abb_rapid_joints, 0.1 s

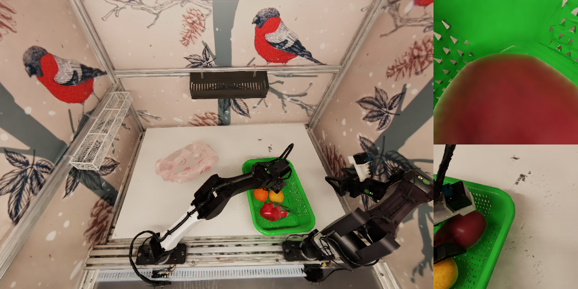R joints -62 71 70 -86 -58 -81, 215 -398 269, 74 40 -54, 42 -90 -10, 92. L joints -62 143 121 -35 -11 -8, 317 -217 53, 42 -36 -83, -75 -66 -9, 81. Camera -110 65 880, 63 0 -78, -2 -100 -2
T_ROB_R: MoveAbsJ [-61.6,71.5,69.6,-85.9,-57.7,-81.5], vmax, fine, tool0;
T_ROB_R: g_MoveTo 92.4;
T_ROB_L: MoveAbsJ [-61.7,143.1,120.9,-34.9,-11.1,-7.9], vmax, fine, tool0;
T_ROB_L: g_MoveTo 81.3;

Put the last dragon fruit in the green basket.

T_ROB_R: g_MoveTo 93.2;
T_ROB_L: MoveAbsJ [-61.9,144.2,121.9,-33.2,-12.2,-7.9], vmax, fine, tool0;
T_ROB_L: g_MoveTo 41.3;
